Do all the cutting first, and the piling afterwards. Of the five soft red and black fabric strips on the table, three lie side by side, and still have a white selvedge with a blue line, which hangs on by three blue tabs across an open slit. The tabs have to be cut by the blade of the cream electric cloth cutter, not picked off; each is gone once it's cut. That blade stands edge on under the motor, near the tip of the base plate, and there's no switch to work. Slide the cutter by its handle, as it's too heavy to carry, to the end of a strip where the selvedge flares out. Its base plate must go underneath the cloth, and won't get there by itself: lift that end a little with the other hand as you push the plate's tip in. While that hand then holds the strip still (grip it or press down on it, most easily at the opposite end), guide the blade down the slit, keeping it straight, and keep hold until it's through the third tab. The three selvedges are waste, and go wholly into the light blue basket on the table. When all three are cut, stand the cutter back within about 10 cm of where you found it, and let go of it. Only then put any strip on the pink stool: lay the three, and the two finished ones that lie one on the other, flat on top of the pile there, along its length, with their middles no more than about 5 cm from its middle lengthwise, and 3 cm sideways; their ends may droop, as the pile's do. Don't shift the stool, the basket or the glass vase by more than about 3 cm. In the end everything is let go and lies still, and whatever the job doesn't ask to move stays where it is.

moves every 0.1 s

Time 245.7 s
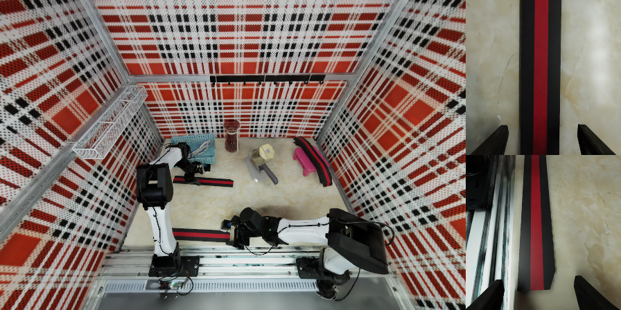C551 R490693289426567504508502600072 L452693362541591495492498400069

R493493501
R495495501
R498498501
hold
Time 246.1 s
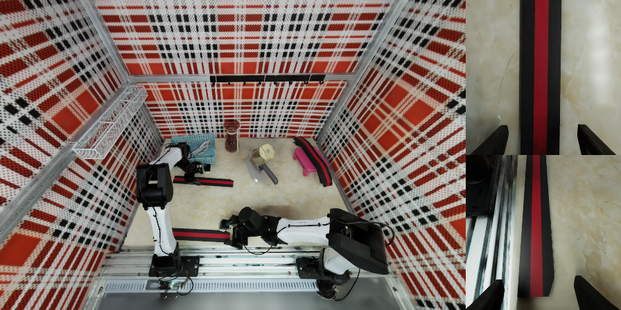C551 R488691290424565504507501600072 L452693362541591495492498400069

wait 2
R493505499 L500505501
R485509499 L500511502500501500500
R480511499 L500518502
R481509500 L500523500
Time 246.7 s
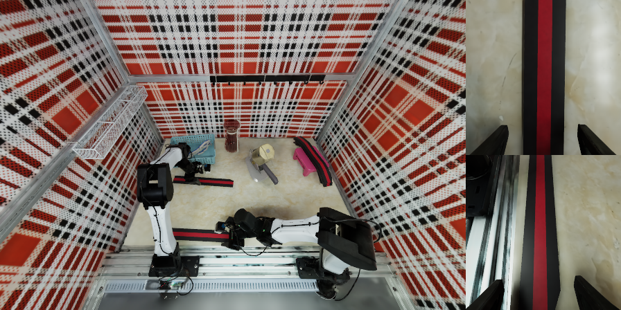C551 R484695288426567503504501600072 L452695363541591496492499400069

R484504502500503502500 L500524498
R489500503500503502500 L500519495
R492501503500503502500 L500514494
R494503504499503502500 L500510494
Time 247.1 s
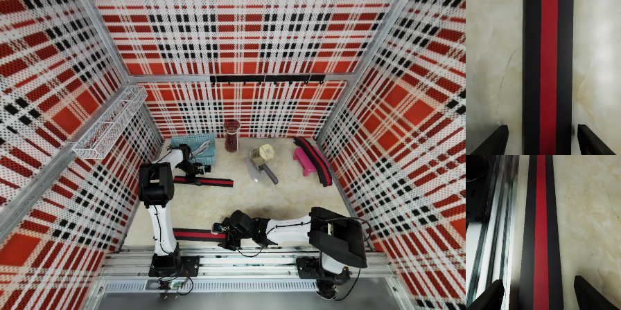C551 R481696289426567504505500600072 L451698364541591497492500400069

R494506503499503502500 L500508494
R495507502499503501500 L500508493
R494505502499503502500 L500507493
R493504503499502502500 L500505495
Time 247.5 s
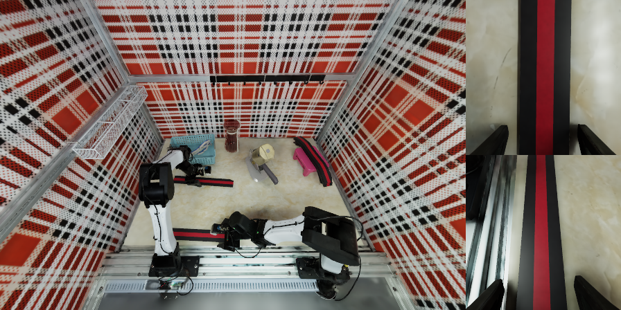C551 R480700288426567504505500600072 L452700363541591495492498400069

R494502503499502502500 L500503497
R496500503499502502500
R498498502499502502500
R499499502
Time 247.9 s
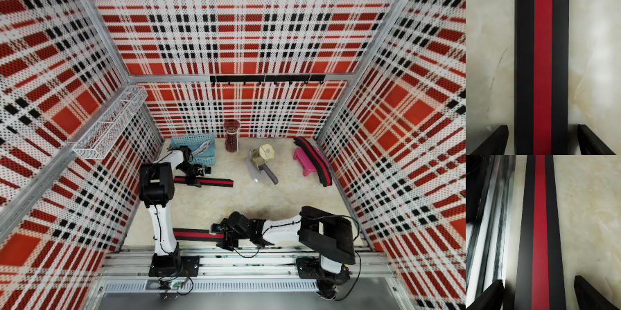C551 R479700289425566504505500600072 L452700362541591495491498400069

hold
hold
hold
hold
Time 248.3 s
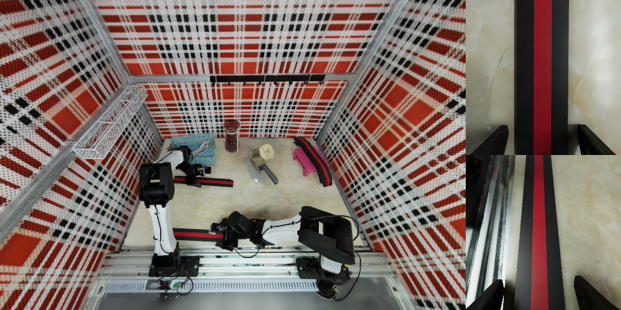C551 R478699289424565504506500600072 L452700362541591495491498400069

R502501501
R502502500
R503502500
R503502500
R503502500
R503502500
R502502500
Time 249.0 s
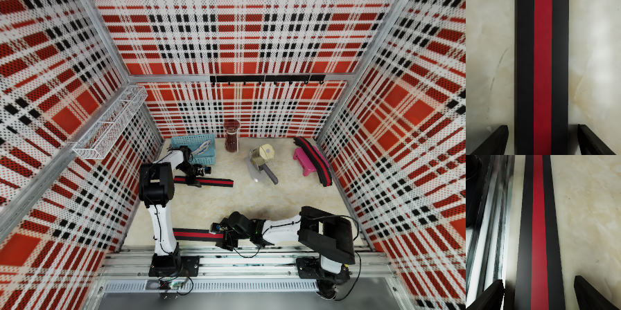C551 R478699289424565504507501600072 L452700362541591495491498400069

R502501500
hold
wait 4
R500500500500500500464 L500500500500500500470
R500499500500500500464 L500500500500500500470
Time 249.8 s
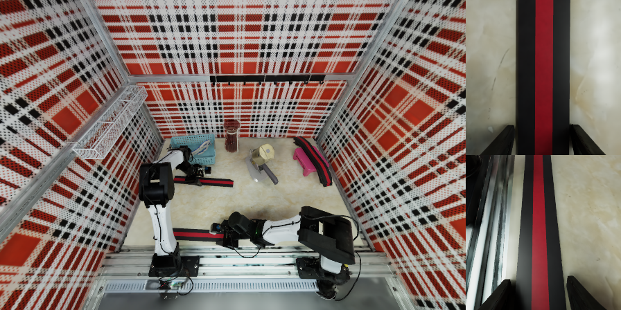C551 R478700289425565504507501600053 L452701363542591495491499400053

R500500500500500500481 L500500498499500500484
R500500500500500499488 L499500498499500500492
R500500500500500500488 L499500498499500500492
R500500500500500500488 L499500498499500500492
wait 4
R500485500 L500498484499499500490
R500471500 L500495470499498500490
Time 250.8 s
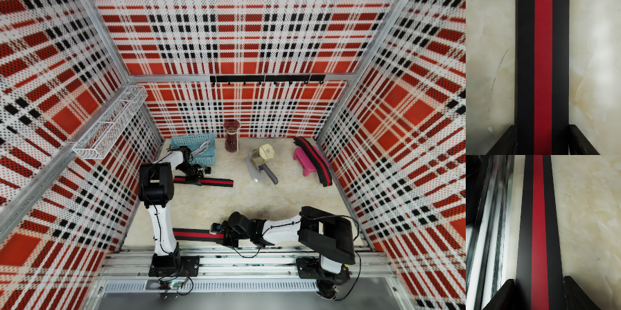C551 R479700289425566504507501600050 L452700361543590495491499400049

R500456500501500502490 L500495462
R497444502501500505490 L498495466500497501490
R500500500500500500490 L500500500500500500490
R500500500500500500490 L500500500
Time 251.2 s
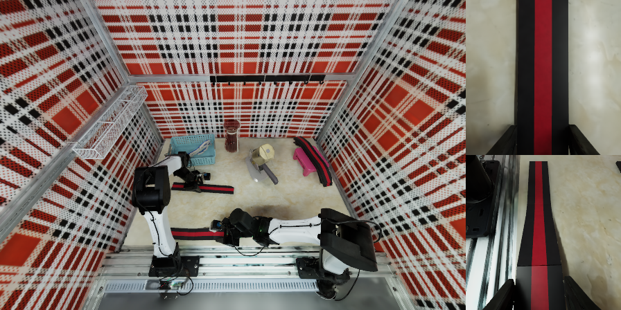C551 R479691289424565505507500600050 L452700352544589490491494401049

R502510498 L499501516
R501498499 L498501513504500501490
R498493500 L497501511504499501490
R498493501 L497501511504499501490
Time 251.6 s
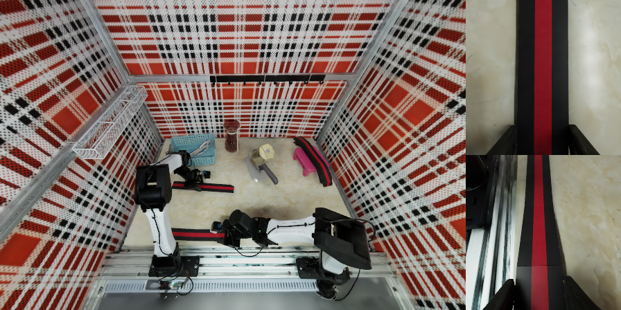C551 R480694289426567504507501600050 L452700353544589490491493401049

R499478501501500505490 L498498509504500501490
R500462501501501507490 L499494507504500501490
R500452500502501508490 L499491505504500501490
R501447499501501509490 L498491498505499501490
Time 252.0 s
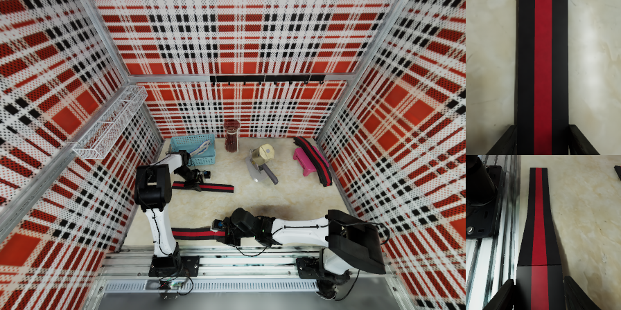C551 R480684289422562506507499600050 L452700353544589490491493401049

R502451500501501508490 L497490490505498502490
R502454500500501507490 L497490484505497502490
R507453500500502508490 L497490483505497502490
R511450500500503509490 L497491487507496502490
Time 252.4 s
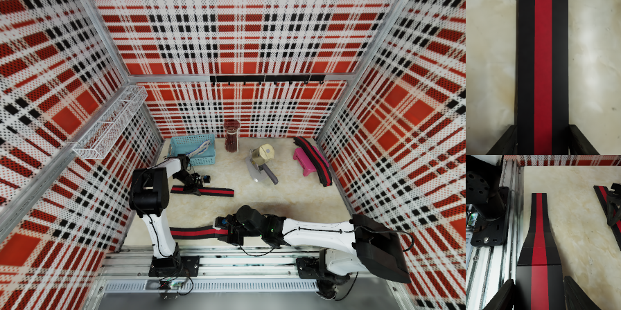C551 R483672288418557508508499600050 L452700346544589491492493401049

R515446501501504510490 L496491488508496503490
R513459502500504508490 L496491494507496502490
R515466502500504506490 L496491495507496502490
R518470502499505505490 L496491495508496502490
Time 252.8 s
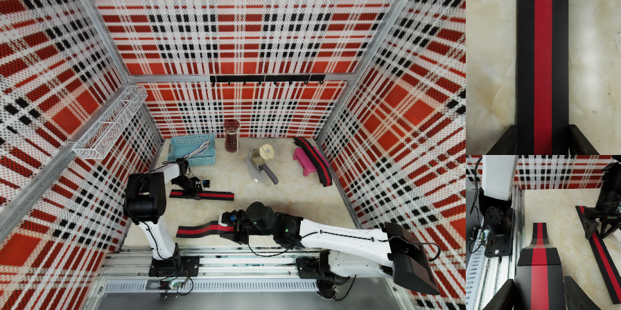C551 R486658287413549510511498599050 L452700340543590493494496400049

R521464501499505506490 L495491489508495502490
R517468502500504506490 L495491493507496502490
R517466502500504507490 L496494500506497502490
R518467502500505506490 L496496507507497502490
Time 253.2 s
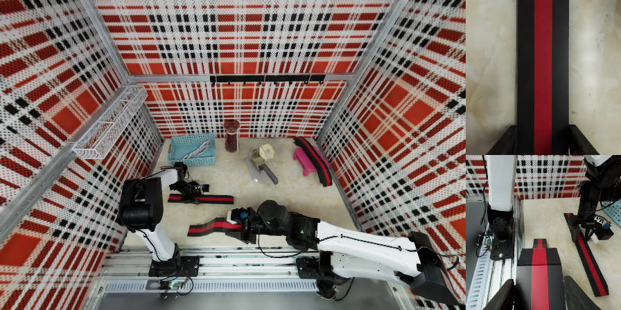C551 R492648287411544514514498599050 L452700335543590495496497400049

R521460502500506508490 L496499507507497502490
R516464502500505507490 L496499507506497502490
R516461503500505508490 L496498507505497502490
R516459504500505508490 L496498507504497502490
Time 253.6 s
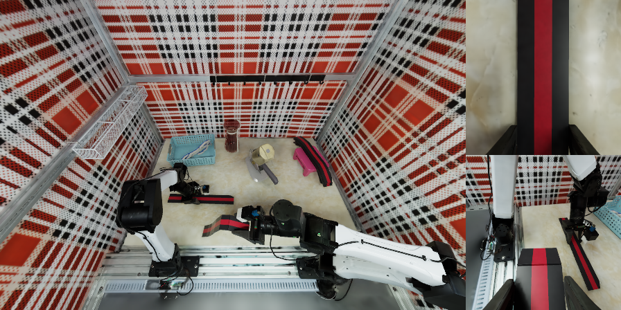C551 R498640286410539517518499598049 L452700335542590497496499400049

R518451504501505510490 L496498507504497502490
R514450503502504511490 L496498507504497502490
R512453502502504510490 L496498507504497502490
R511460503501504508490 L496498507504498502490
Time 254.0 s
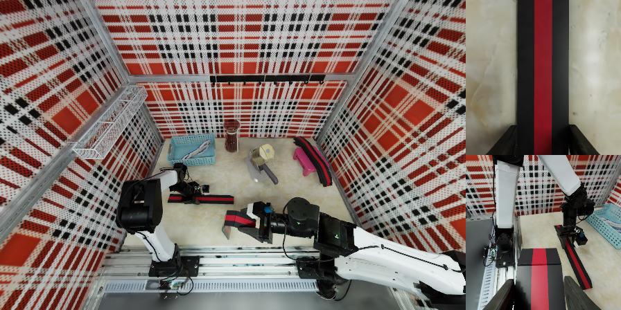C551 R503630286408533521522499598049 L452700335543590498496499400049

R510464503500504507490 L496498507504498502490
R510464503501503508490 L496498507504498502490
R508466503501503508490 L496498507504498502490
R507469502501502507490 L496498507504498502490
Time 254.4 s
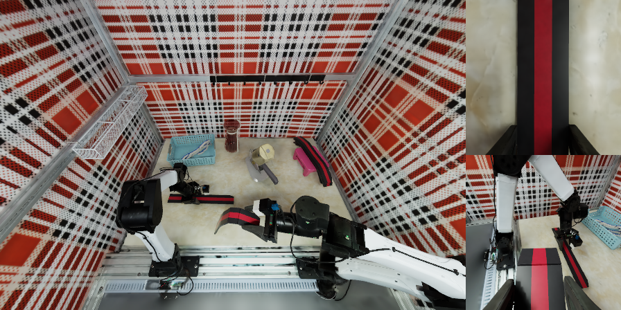C551 R505626287408531523524500597049 L452700335543590498496499400049

R506471502501502507490 L496498507504498502490
R506471502502502507490 L496498507504498502490
R506470502502502507490 L496498507504498502490
R505469502502502507490 L496498507503498502490
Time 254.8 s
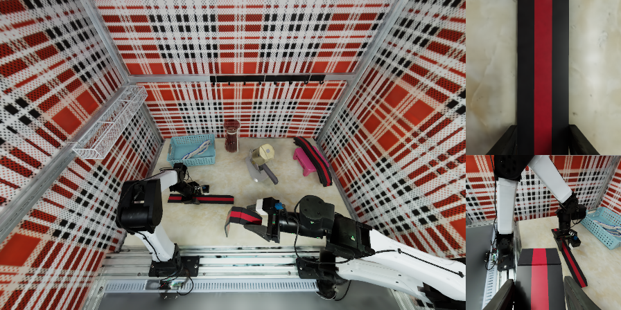C551 R507623287408530523525500597049 L452700335543590498496499400049

R504471502502502507490 L496498507503498502490
R503474502502502507490 L496498507503498502490
R503477502501502506490 L496498507503498502490
R502478502501502506490 L496498507503498502490
